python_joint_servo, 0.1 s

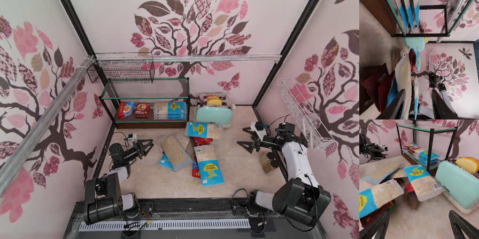R joints -25 72 60 -58 -70 -70, 281 -265 250, 51 80 -32, 84 -54 0, 92. L joints 16 75 17 49 70 -81, 295 222 174, 57 -82 -6, 2 -6 100, 40. Camera -123 61 883, 64 0 -77, -2 -100 -1
right.servo_j([-0.439, 1.265, 1.043, -1.019, -1.217, -1.215])
right.gripper.move(0.092)
left.servo_j([0.271, 1.317, 0.298, 0.854, 1.217, -1.406])
left.gripper.move(0.040)

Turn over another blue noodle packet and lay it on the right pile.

left.servo_j([0.298, 1.367, 0.255, 0.920, 1.305, -1.398])
